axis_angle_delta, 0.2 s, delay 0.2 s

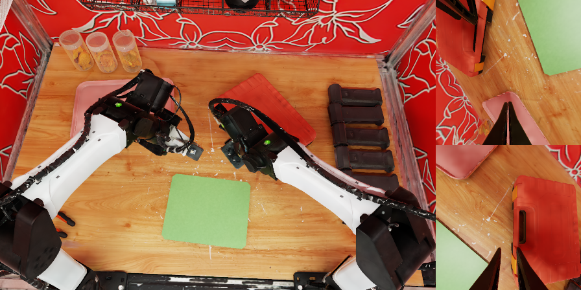R 345 -66 106, 51 15 -85, 59 -78 22, 25. L 350 95 126, 27 -31 -91, -77 50 -39, 5. Camera -2 -4 852, 41 -1 -91, 0 -100 2

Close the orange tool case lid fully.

right position: 0.2 0.0 0.9; rotation: 0.54 -0.57 -0.62 1.5; gripper: 2.6
left position: 0.0 0.0 0.0; rotation: -0.58 0.71 -0.41 0.1; gripper: 0.5
